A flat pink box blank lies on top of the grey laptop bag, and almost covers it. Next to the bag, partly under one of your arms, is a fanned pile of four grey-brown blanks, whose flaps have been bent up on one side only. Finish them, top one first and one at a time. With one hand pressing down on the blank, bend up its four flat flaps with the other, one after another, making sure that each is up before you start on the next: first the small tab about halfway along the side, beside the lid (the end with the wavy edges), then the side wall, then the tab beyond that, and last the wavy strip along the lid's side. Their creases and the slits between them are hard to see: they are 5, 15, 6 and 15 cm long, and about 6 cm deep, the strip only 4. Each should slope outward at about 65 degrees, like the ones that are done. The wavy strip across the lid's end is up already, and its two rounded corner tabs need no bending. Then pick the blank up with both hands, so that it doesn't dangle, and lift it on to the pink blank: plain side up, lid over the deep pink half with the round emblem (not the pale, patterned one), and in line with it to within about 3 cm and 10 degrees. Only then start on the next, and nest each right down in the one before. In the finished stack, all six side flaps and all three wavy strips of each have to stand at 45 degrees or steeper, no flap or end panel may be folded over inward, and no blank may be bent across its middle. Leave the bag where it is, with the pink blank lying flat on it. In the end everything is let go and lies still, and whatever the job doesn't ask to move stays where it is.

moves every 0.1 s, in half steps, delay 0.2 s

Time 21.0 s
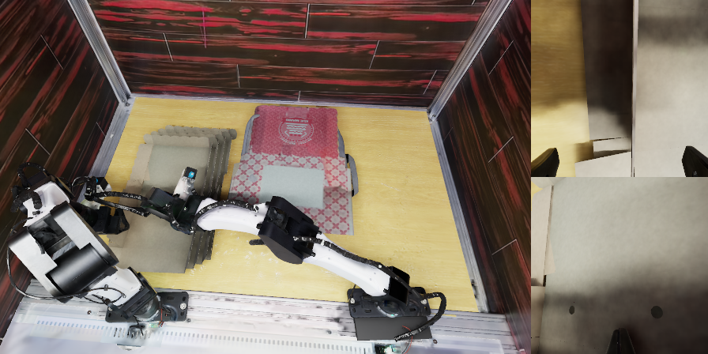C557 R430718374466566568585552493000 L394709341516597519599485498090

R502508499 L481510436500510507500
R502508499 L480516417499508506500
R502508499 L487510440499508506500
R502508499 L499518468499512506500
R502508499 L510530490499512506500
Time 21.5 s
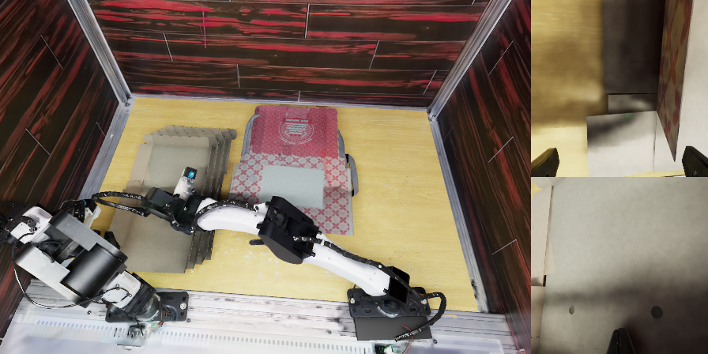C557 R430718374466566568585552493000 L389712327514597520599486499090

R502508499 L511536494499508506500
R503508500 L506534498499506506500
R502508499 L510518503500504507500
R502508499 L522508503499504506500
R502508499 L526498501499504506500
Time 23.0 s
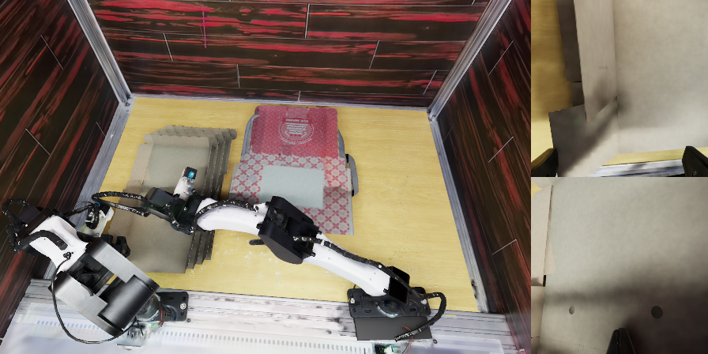C557 R430718374466565568585552493000 L401705327511597523599491492090

R502508499 L513470490494496495500
R503508500 L496466495496496498500
R503508500 L490464497
R502508499 L493468498
R502508499 L495470496
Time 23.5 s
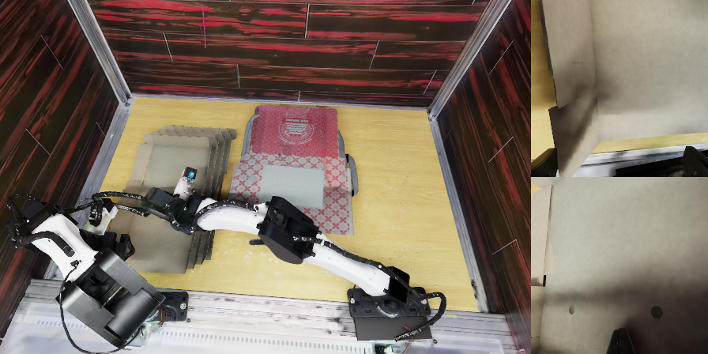C557 R430718374466565568585552493000 L404701326513597521599488493090

R502508499 L495472496
R502508499 L495472496
R502508499 L493472498
R502508499 L495476496
R503508500 L498482497
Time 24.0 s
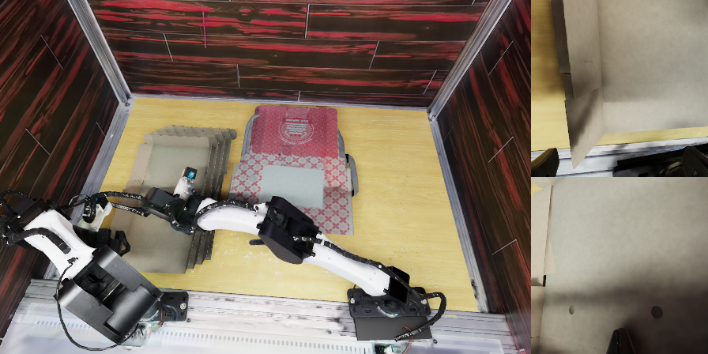C557 R430718374466565568585552493000 L403697326514597520599487494090

R502508499 L499488496
R503508500 L500488497
R502508499 L499488498
R502508499 L499488498
R502508499 L499490498
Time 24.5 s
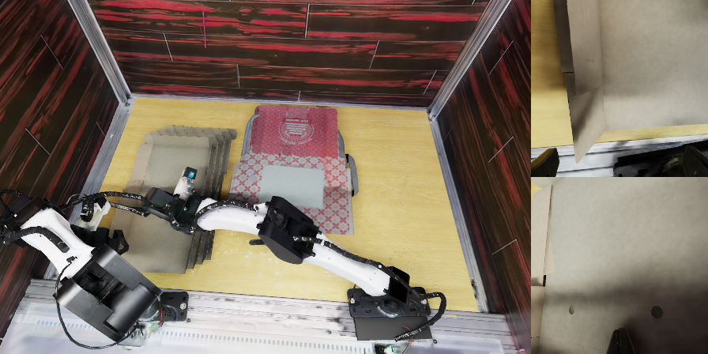C557 R430718374466565568585552493000 L403696326514597520599487494090

R502508499 L499494498
R502508499
R502508499
R503508500
R502508499
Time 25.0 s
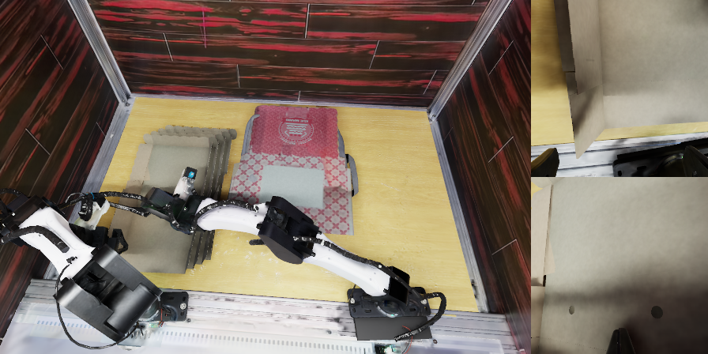C557 R430718374466565568585552493000 L403695325514597520599487494090

R502508499
R502508499
R503508500 L489506516499500496500
R503508500 L480512533499500488500
R502508499 L469518549498498481500
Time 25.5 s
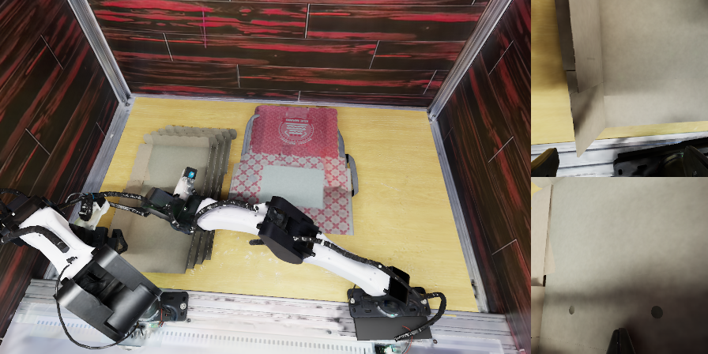C557 R430718374466565568585552493000 L402695326514597519599486494090

R502508499 L468520557500498477500
R502508499 L477520575505496484500
R502508499 L491516590508496491500
R502508499 L500514596509496496500
R502508499 L503514599506494495500
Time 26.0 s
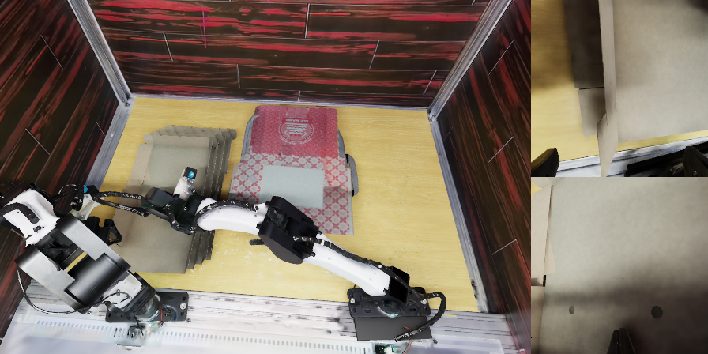C557 R430718374466565568585552493000 L397699335523596515597478493090

R503508500 L501516600505490496500
R503508500 L503518599505490496500
R502508499 L504518598505488496500
R502508499 L504518598504488495500
R502508499 L504518598504490495500
